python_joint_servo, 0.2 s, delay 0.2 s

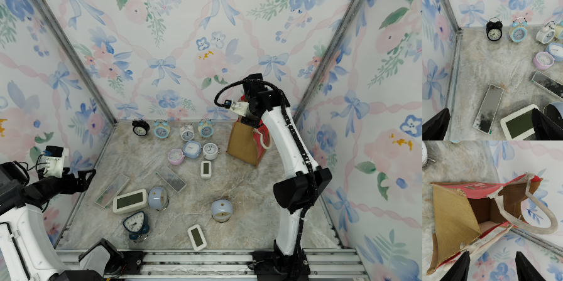R joints 16 116 134 -72 16 -58, 485 -215 299, 61 -11 -79, 72 -33 61, 51. L joints 47 55 59 -54 39 36, 243 410 261, 80 -6 -60, -7 -100 0, 92. Camera -46 -48 796, 63 0 -78, 0 -100 0
right.servo_j([0.281, 2.020, 2.333, -1.254, 0.276, -1.007])
right.gripper.move(0.051)
left.servo_j([0.821, 0.963, 1.036, -0.938, 0.682, 0.630])
left.gripper.move(0.092)

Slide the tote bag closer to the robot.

right.servo_j([0.262, 2.100, 2.382, -1.286, 0.239, -1.031])
right.gripper.move(0.052)
